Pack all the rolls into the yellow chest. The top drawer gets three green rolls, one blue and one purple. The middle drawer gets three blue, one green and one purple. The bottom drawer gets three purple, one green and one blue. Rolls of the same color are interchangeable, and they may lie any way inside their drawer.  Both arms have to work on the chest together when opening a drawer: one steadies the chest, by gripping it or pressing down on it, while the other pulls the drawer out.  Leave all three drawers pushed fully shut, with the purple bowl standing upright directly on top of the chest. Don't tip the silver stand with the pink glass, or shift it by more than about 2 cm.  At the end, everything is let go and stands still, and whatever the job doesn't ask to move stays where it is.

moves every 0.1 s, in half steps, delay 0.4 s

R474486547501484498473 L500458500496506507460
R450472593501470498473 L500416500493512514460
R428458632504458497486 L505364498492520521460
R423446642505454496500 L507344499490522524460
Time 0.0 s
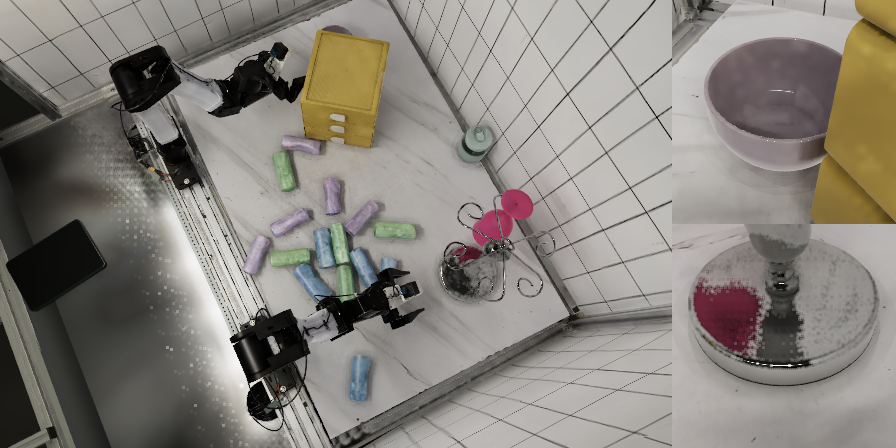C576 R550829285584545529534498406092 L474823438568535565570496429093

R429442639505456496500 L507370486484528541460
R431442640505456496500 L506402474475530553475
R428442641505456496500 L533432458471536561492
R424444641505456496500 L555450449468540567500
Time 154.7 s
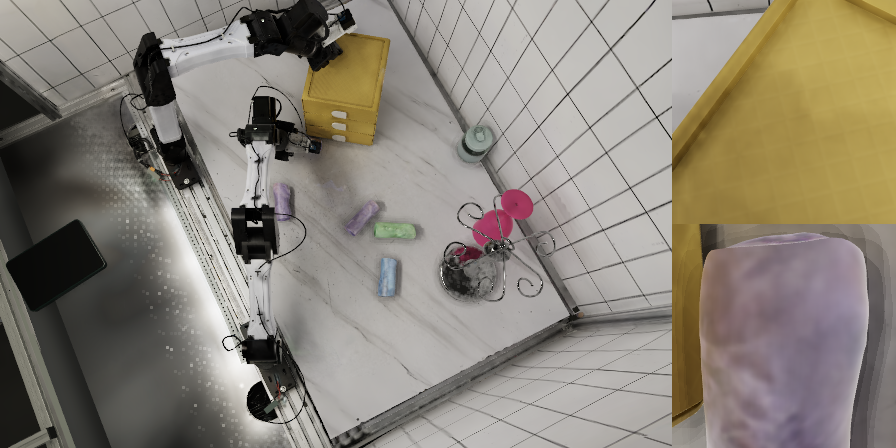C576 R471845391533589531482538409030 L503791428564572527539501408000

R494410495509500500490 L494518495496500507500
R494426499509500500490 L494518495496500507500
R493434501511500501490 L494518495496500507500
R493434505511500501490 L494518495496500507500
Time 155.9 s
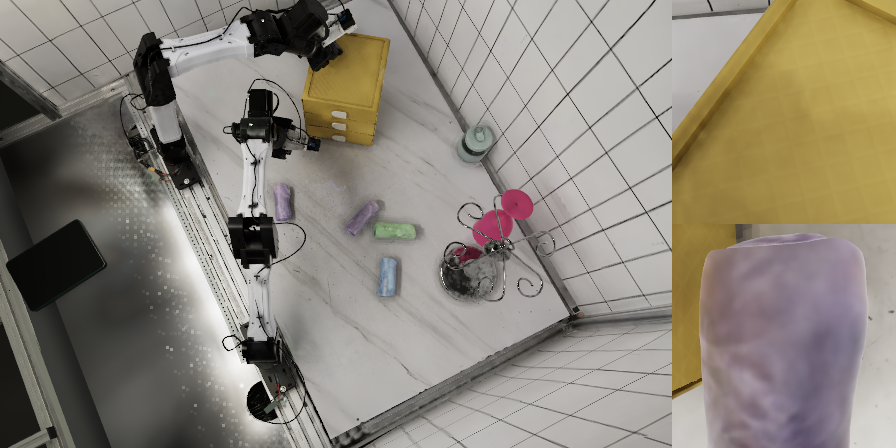C576 R470829385532591528482535408030 L503791428564572527539501408000

R500516500 L494518495496500507500
R500516500 L494518495496500507500
R500516500 L494516495496500507500
R501514498 L494516495496500507500
R501514498 L494518495496500507500
R472514475497476501490 L494518495496500507500
R445514449495452502490 L494518495496500507500
R419498430495426504490 L494516495496500507500
R400444454512408511490 L494518495496500507500
R396420474525394513490 L494518495496500507500
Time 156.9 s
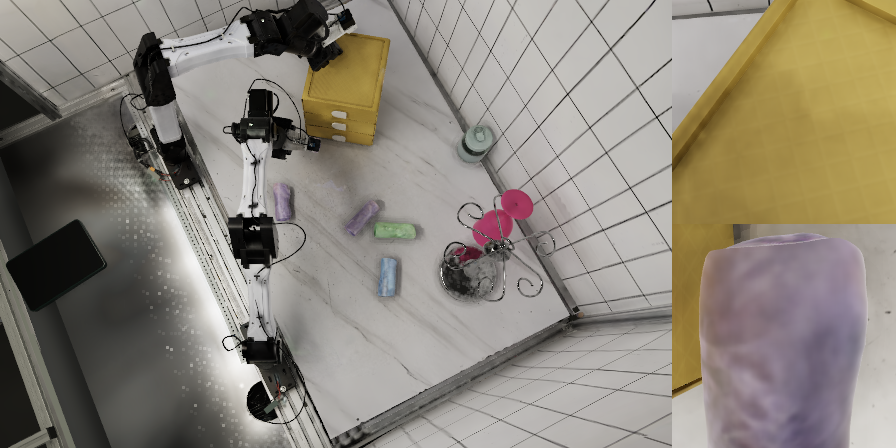C576 R470830385531591527483534407030 L503791428564572527539501408000

R400428476528386512490 L494518495496500507500
R405456470525382508490 L494518495496500507500
R406478463524380506490 L494518495496500507500
R423516479522410505490 L494518495496500507500
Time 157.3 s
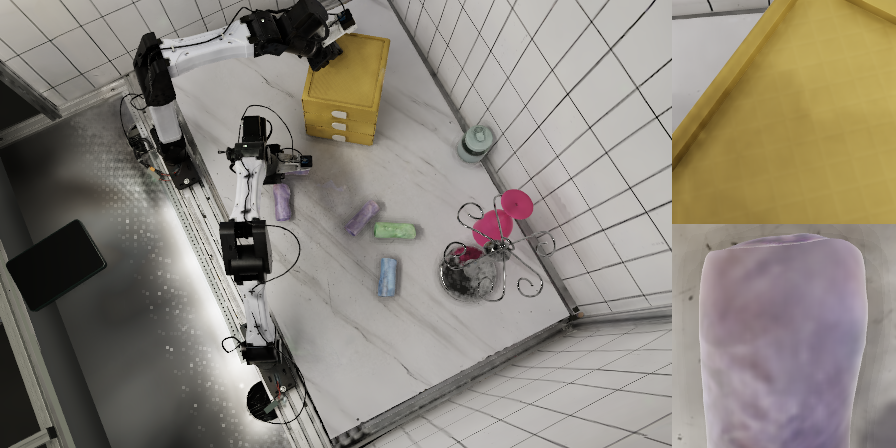C576 R460839368521595522512520403030 L503791428564572527539501408000

R439544496522440505490 L494518495496500507500
R461536516522466505490 L494518495496500507500
R474522525521480504490 L494518495496500507500
R481504528516488504490 L494518495496500507500
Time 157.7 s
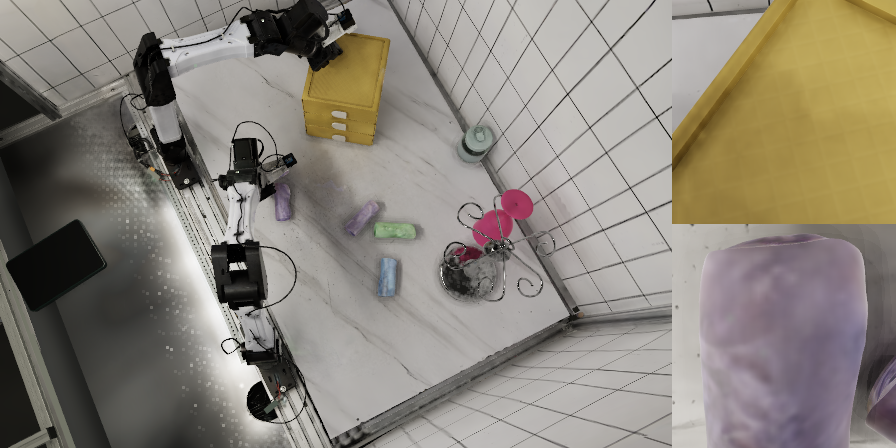C576 R449838359501595531557526422030 L503791428564572527539501408000

R486502520510492503490 L494518495496500507500
R486500511507492504490 L494518495496500507500
R486498506505492503490 L494518495496500507500
R487498504504492502490 L494516495496500507500
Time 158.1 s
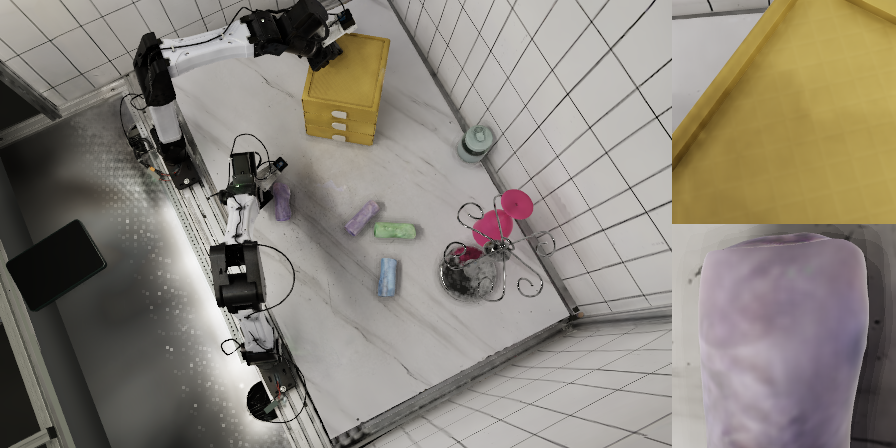C576 R444845358494593536568530434030 L503791428564572527539501408000

R487498503504492502490 L494518495496500507500
R490500502504494502490 L494518495496500507500
R493500501 L494518495496500507500
R497498501 L494518495496500507500
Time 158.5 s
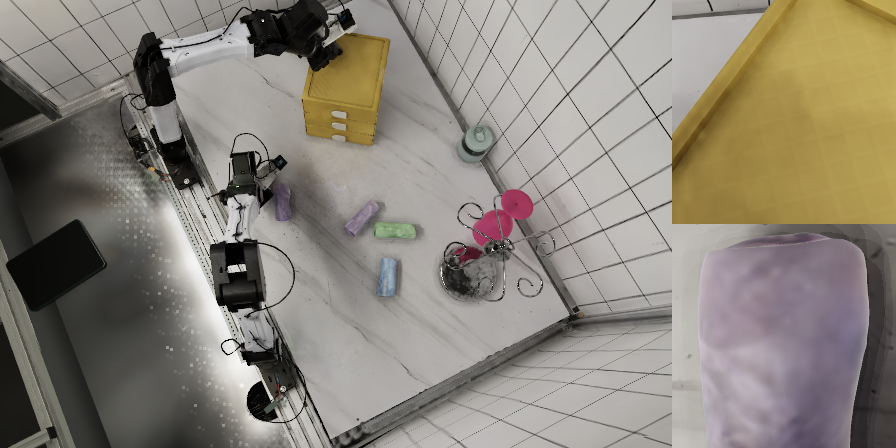C576 R444845359494592539569532435030 L503791428564572527539501408000

L494518495496500507500
L494518495496500507500
L494518495496500507500
L494518495496500507500
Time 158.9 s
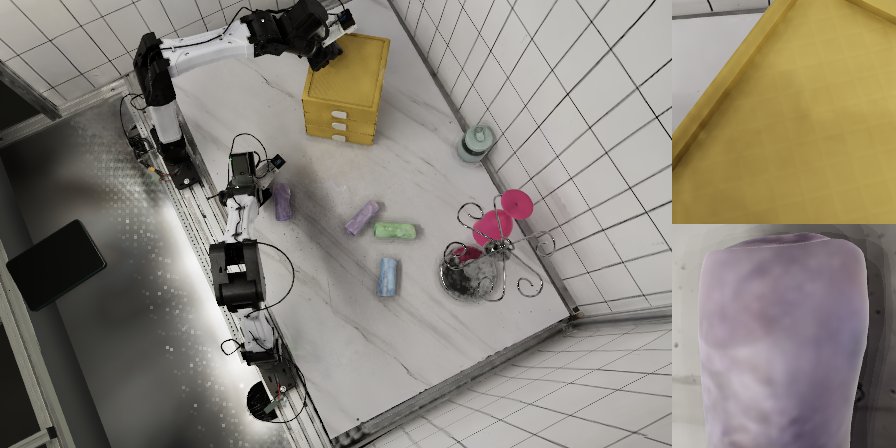C576 R443845360492591540570533437030 L503791428564572527539501408000

R501498498500500500527 L494518495496500507500
R501498498500500500527 L494518495496500507500
R502500496498502499519 L494518495496500507500
R508506488492504498500 L494518495496500507500
R509506487492504498500 L494518495496500507500
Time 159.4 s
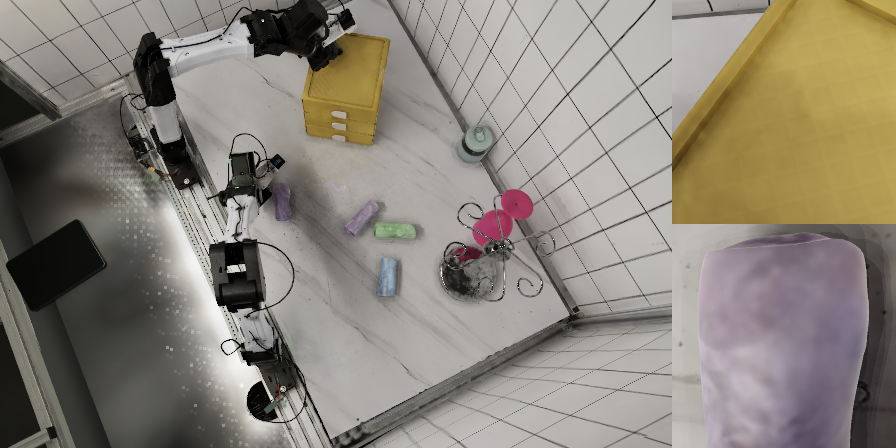C576 R442845360492591540571534438033 L503791428564572527539501408000

R508506488492504498500 L494518495496500507500
R512456490492502498500 L494518495496500507500
R513404491494502499500 L494518495496500507500
R552384513523490489500 L494518495496500507500
R590372544558476483500 L494518495496500507500
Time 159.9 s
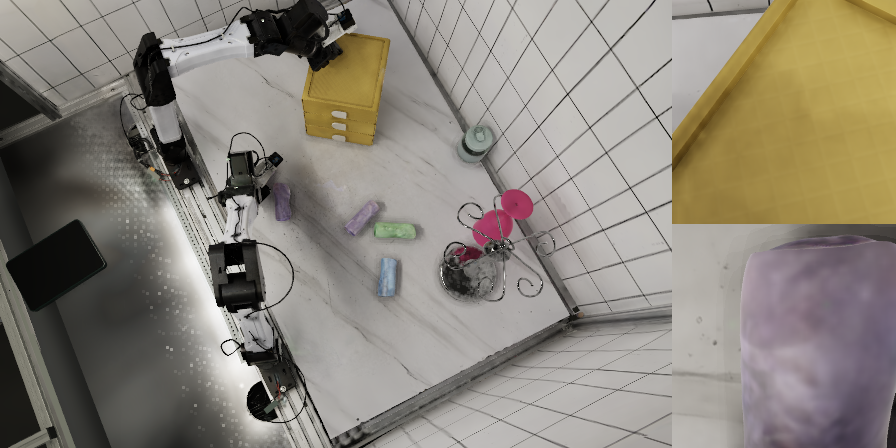C576 R441844361490590543571537440055 L503791428564572527539501408000

R632408563575470464500 L494518495496500507500
R647446577579468446500 L494518495496500507500
R643478593576468440511 L494518495496500507500
R641480601575468437511 L494518495496500507500
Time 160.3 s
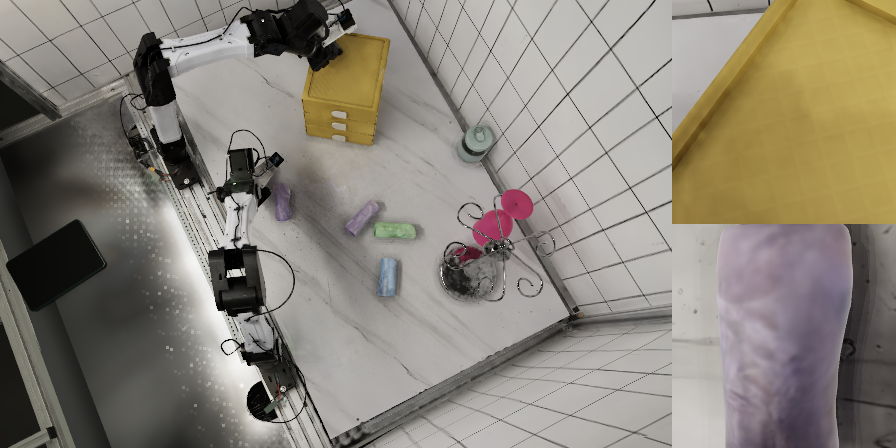C576 R445837357492592538573531439055 L503791428564572527539501408000

R646478610578468434506 L494518495496500507500
R650484606581468429500 L494516495496500507500
R636480608579468428500 L494518495496500507500
R626468614579468428500 L494518495496500507500
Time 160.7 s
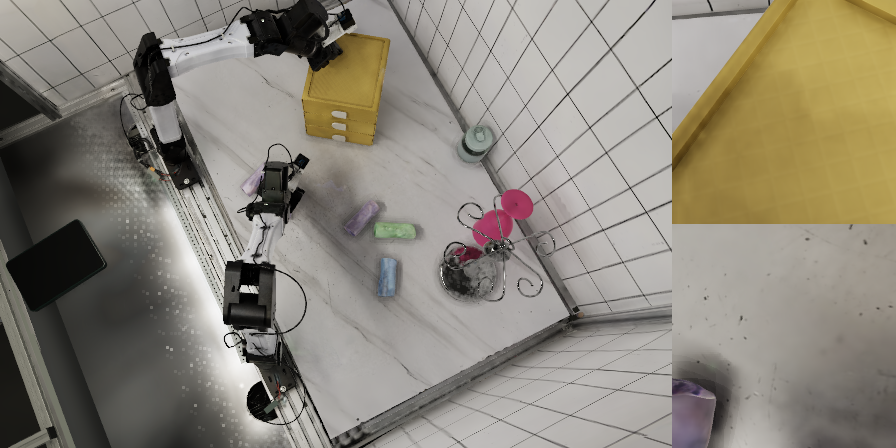C576 R468837360504581558585528455063 L503791428564572527539501408000

R585452624563474447500 L494518495496500507500
R553452626544482466500 L494518495496500507500
R521452608530486481500 L494518495496500507500
R510454590522488489500 L494518495496500507500
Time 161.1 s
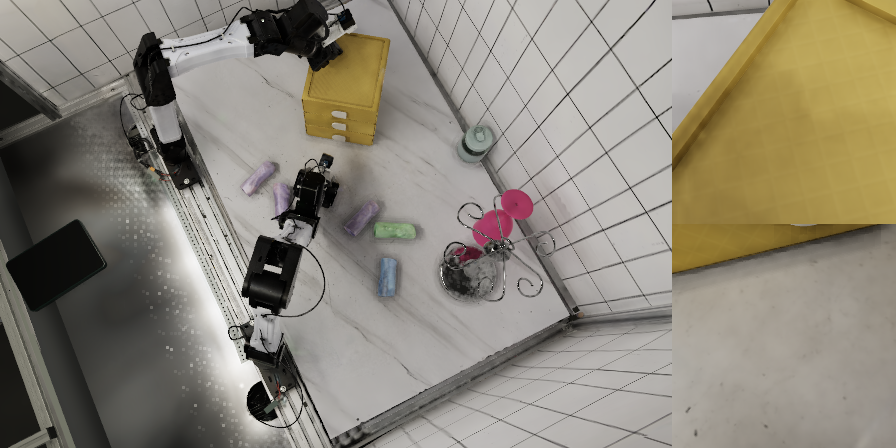C576 R492845370517560578595511470066 L503791428564572527539501408000

R499462558517490493500 L494518495496500507500
R493468539514492494500 L494518495496500507500
R489474526513492496500 L494516495496500507500
R490474524513492496500 L494518495496500507500
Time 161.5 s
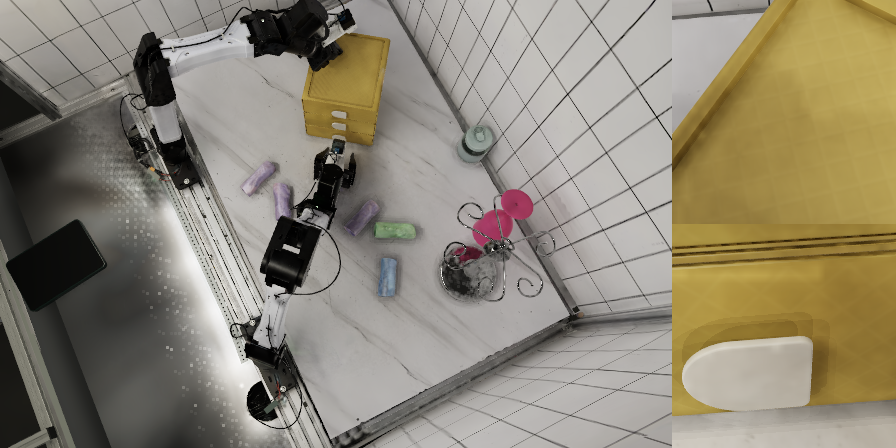C576 R503844385521544587597500477066 L503791428564572527539501408000

R489470526516492495500 L494518495496500507500
R491470527516492495500 L494518495496500507500
R492468525516494495500 L494518495496500507500
R496468521515496497500 L494518495496500507500
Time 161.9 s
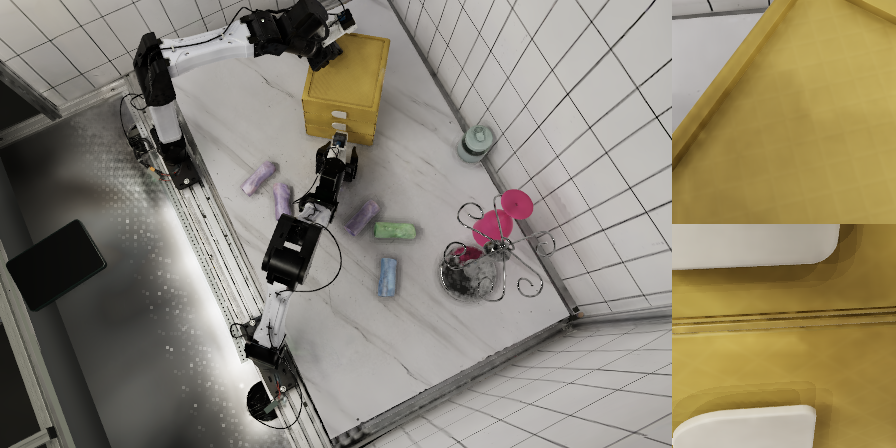C576 R504843388521544587597499477066 L503791428564572527539501408000

R500472513513498497500 L494518495496500507500
R501482507508500497500 L494516495496500507500
R503492504 L494518495496500507500
L494518495496500507500
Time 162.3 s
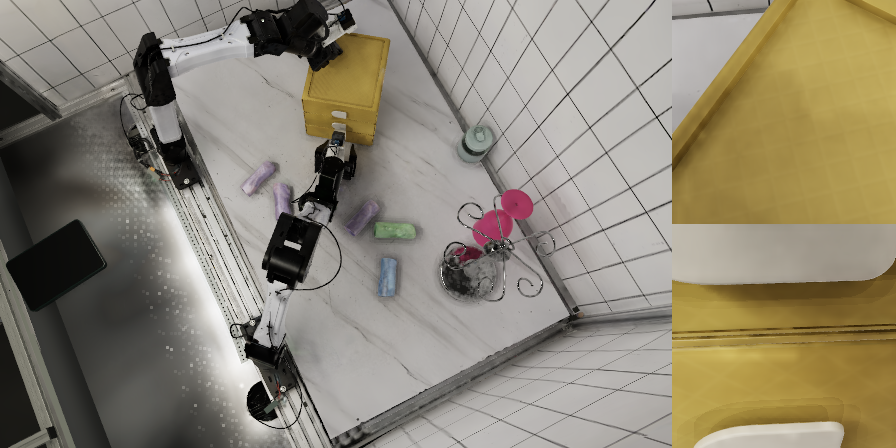C576 R503842390519542589598499480066 L503791428564572527539501408000

L494518495496500507500
R501504498 L494518495496500507500
R501504498 L494516495496500507500
R501504498 L494518495496500507500
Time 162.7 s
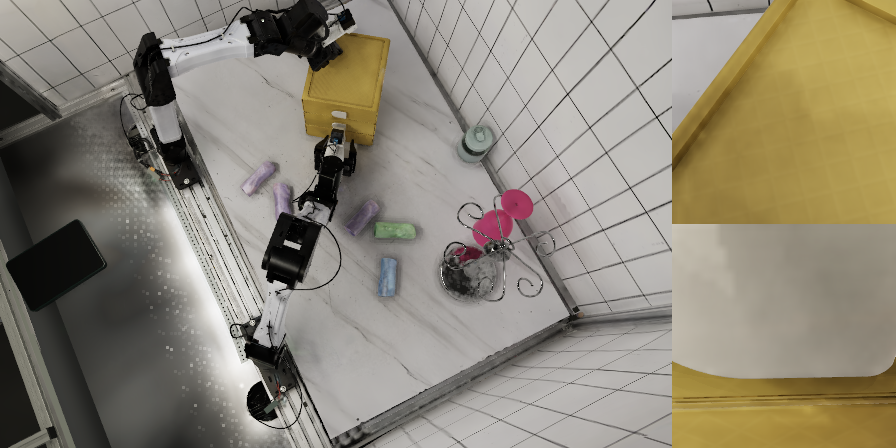C576 R503839391519537591598499481066 L503791428564572527539501408000

R501504498 L494518495496500507500
R501504498 L494518495496500507500
R501504498 L494518495496500507500
R501504498 L494518495496500507500
R501504498 L494518495496500507500
R500504500499500502460 L494518495496500507500
R501504503499500502460 L494518495496500507500
R501504503499500502467 L494518495496500507500
R504502500498502499479 L494518495496500507500
R502502479498502499479 L494518495496500507500
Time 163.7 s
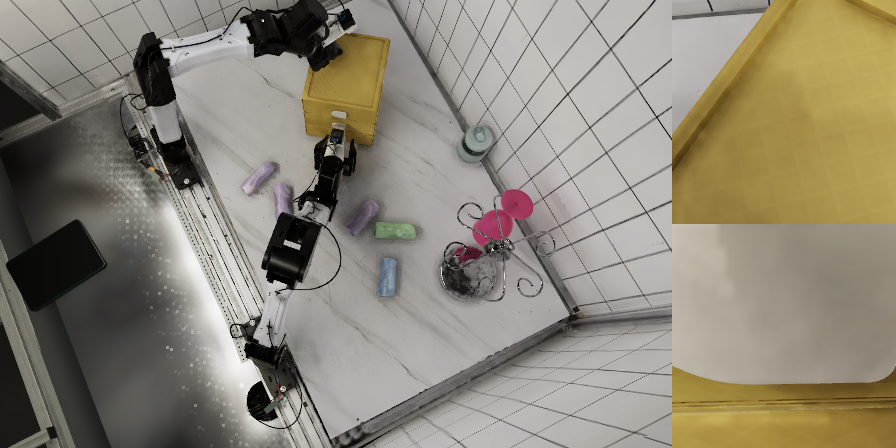C576 R503839392519537591598499481057 L503791428564572527539501408000

R499502459498502499479 L494518495496500507500
R489504416 L494518495496500507500
R482504381 L494518495496500507500
R479502361 L494518495496500507500
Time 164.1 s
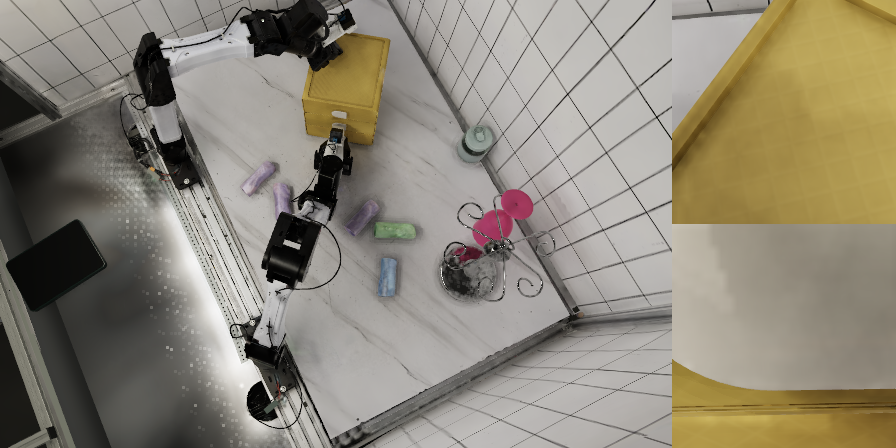C576 R502839392518537591598499482036 L503791428564572527539501408000

R478502358 L494518495496500507500
R477500360 L494518495496500507500
R477500360 L494518495496500507500
R482498385 L494518495496500507500
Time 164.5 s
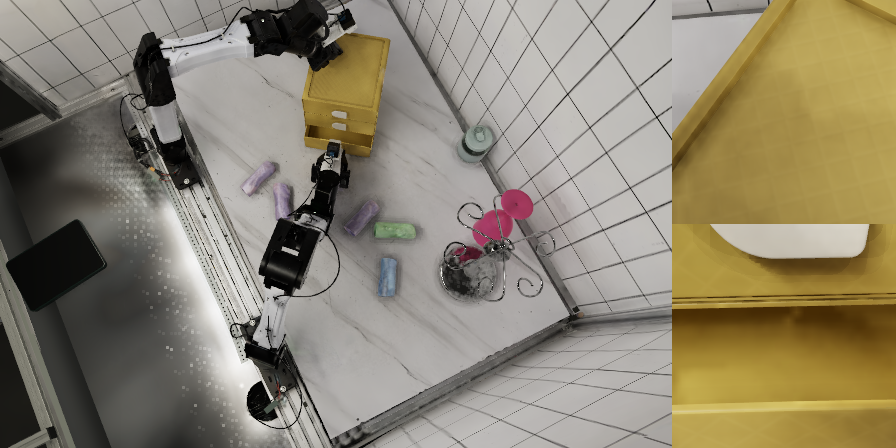C576 R500839380518535592598499481036 L503791428564572527539501408000

R484498409 L494518495496500507500
R491498448 L494518495496500507500
R496498469 L494516495497500505500
R497498483 L494518495497500505500
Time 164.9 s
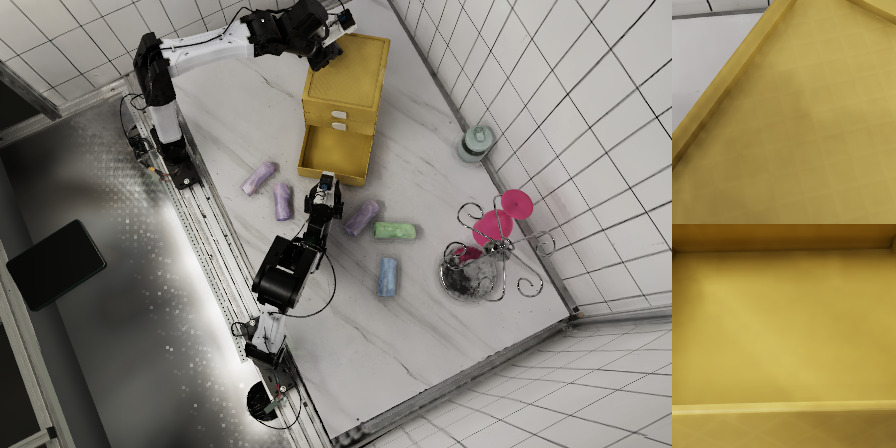C576 R496839359519536591598499481036 L503791428564572527539501408000

R499498484 L494518495496500507500
R499498484 L494518495498500508500
R497498483 L494518495496500507500
R498498486 L494518495497500505500
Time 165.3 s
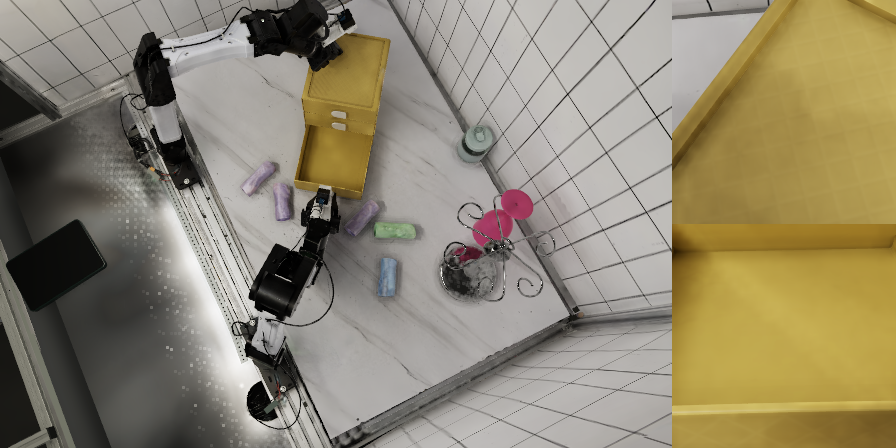C576 R494839352519536591598499481036 L503791428564572527539501408000

R499498493 L494518495496500507500
L494518495498500508500
L494518495499500506500
L494518495496500507500
L494518495496500507500
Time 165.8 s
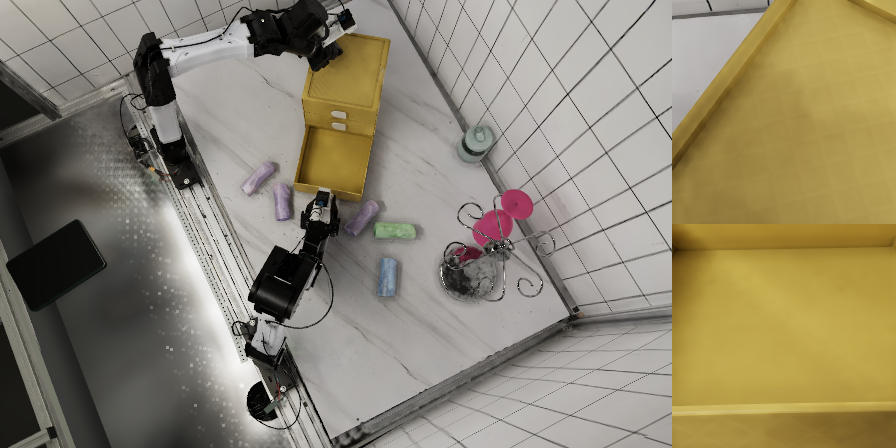C576 R494839350519537591598498481036 L503791428564572527539501408000

L493518496498500508500
R502498501502500501521 L494518495497500505500
R502498501502500501521 L494518495497500505500
R502496501502500501517 L493518496498500508500
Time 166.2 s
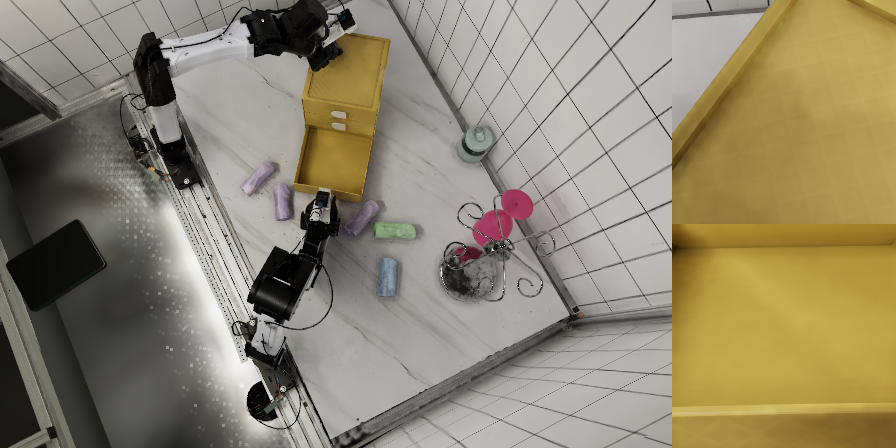C576 R494839350518537591598498481036 L503791428564572527539501408000

R502494501 L493518496498500508500
R501494503 L494516495497500505500
R501492503 L493518496497500505500
R496470482 L494518495498500508500
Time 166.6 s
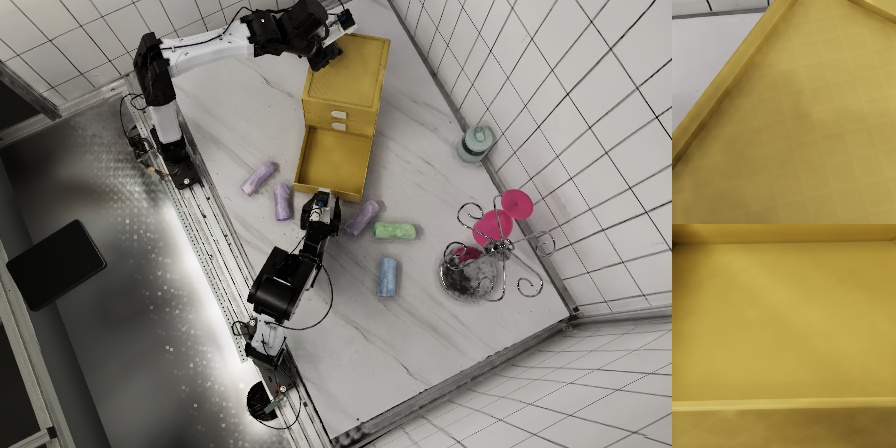C576 R494840350518538591598499481055 L503791428564572527539501408000

R492446462 L494518495498500508500
R506434449495514511500 L493518496496500507500
R521440450486528522500 L493518496497500505500
R547474452467552544500 L494518495499500506500
R569512448450572562500 L494518495498500508500
R587530448441586576512 L493518496496500507500
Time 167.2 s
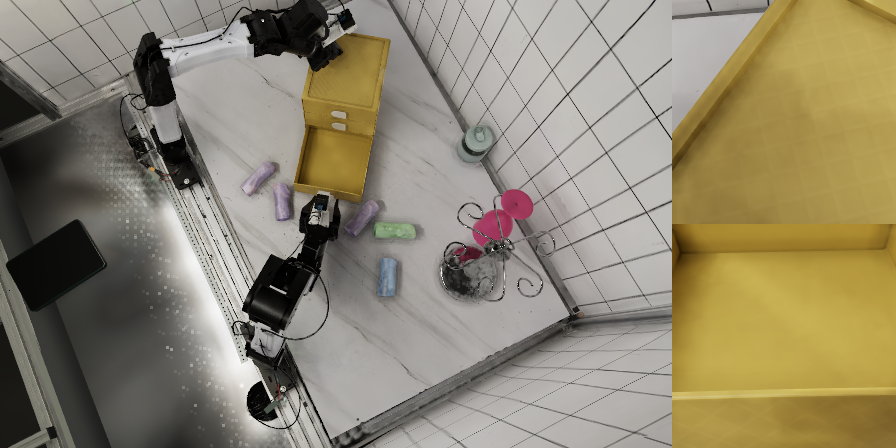C576 R494834346519536591598499480055 L503791428564572527539501408000

R589536435436594582512 L493518496496500507500
R587540421435602575507 L494518495497500505500
R582540414433610565500 L494518495499500506500
R579550408429614556500 L494518495498500508500
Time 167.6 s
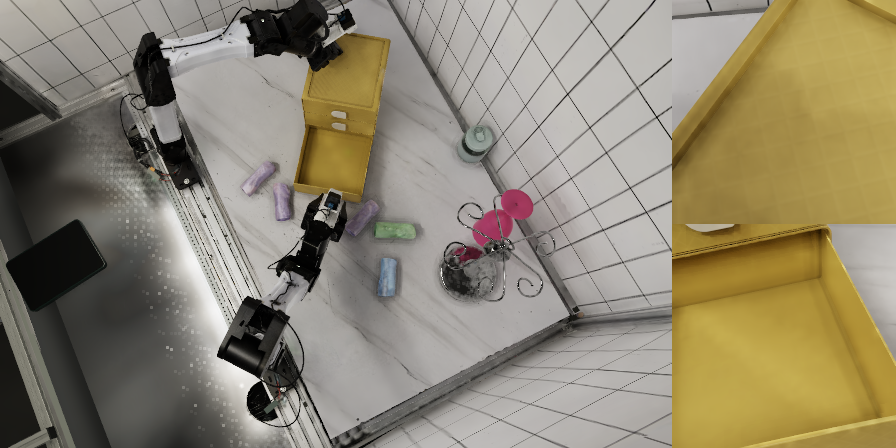C576 R500820343530545584591512460058 L503791428564572527539501408000

R579548399428618549500 L494518495497500505500
R575558401433606538500 L493518496497500505500
R569568405440592530500 L494518495498500508500
R539574419453562521500 L494518495498500508500
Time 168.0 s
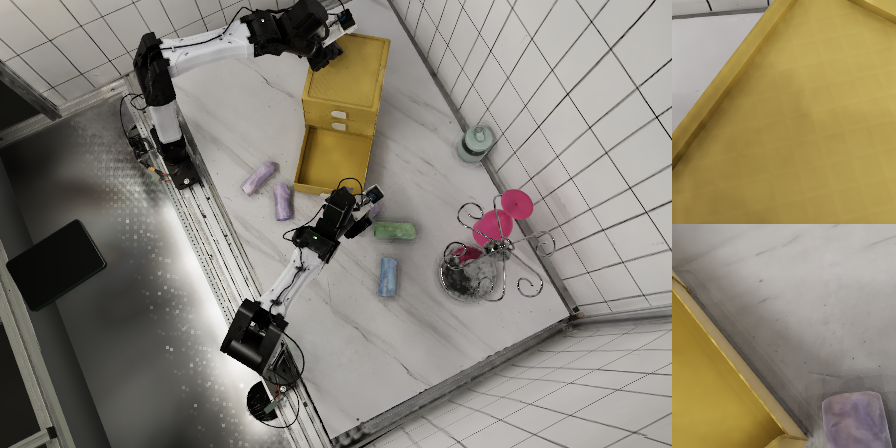C576 R517816340543572554556525421067 L503791428564572527539501408000

R516568438464536513500 L493518496497500505500
R499542457477518506500 L493518496497500505500
R499522475484510501500 L494518495498500508500
R501518480487508500500 L494518495498500508500
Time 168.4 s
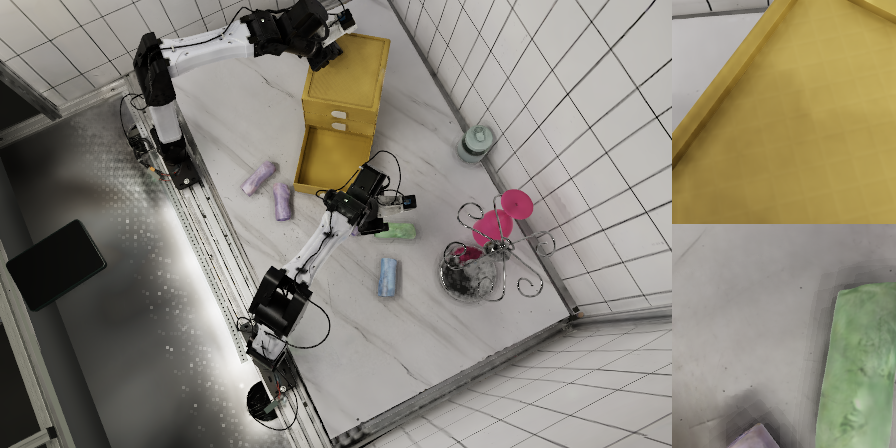C576 R531821333544589513509510401067 L503791428564572527539501408000

R502516483487506500500 L493518496498500508500
R502516483485504499500 L494518495497500505500
R502516483485504499500 L494518495497500505500
R502514487489504499500 L494518495498500508500
